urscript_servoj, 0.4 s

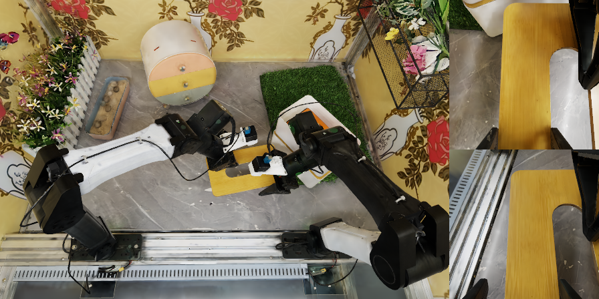R joints 18 70 49 -63 -46 -82, 153 -133 157, -15 70 -70, 98 21 -1, 65. L joints -53 97 75 -37 14 22, 226 -58 160, 12 -55 -83, -98 -21 0, 44. Camera -103 -20 846, 46 -2 -89, -1 -100 2
servoj([0.3056, 1.2220, 0.8472, -1.1070, -0.7969, -1.4226]) # right
rq_move(80) # right
servoj([-0.9272, 1.6891, 1.3168, -0.6498, 0.2455, 0.3772]) # left
rq_move(136) # left

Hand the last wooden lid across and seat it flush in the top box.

servoj([0.3047, 1.2351, 0.8410, -1.0750, -0.7970, -1.4257]) # right
rq_move(81) # right
servoj([-0.9272, 1.6891, 1.3158, -0.6498, 0.2455, 0.3772]) # left
rq_move(172) # left
